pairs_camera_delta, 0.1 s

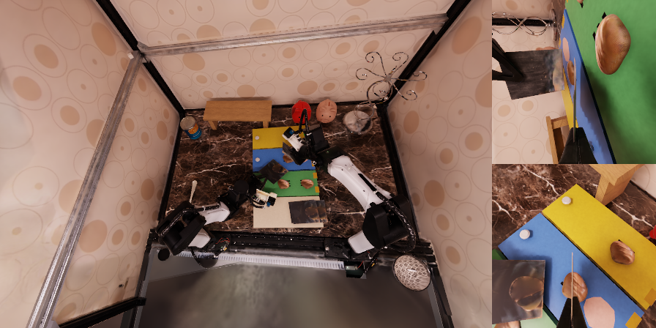R 202 -61 872, -36 -13 92, 71 -68 18, 2. L 91 59 907, 71 -51 49, -12 59 80, 2. Camera 962, -14 -38 -92

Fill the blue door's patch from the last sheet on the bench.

R: position x=+2 y=+6 z=+14 rotation rx=-0.2 ry=+0.3 rz=+0.1 grip=-2 | L: position x=-1 y=+1 z=-15 rotation rx=+0.1 ry=+0.3 rz=+0.6 grip=-2
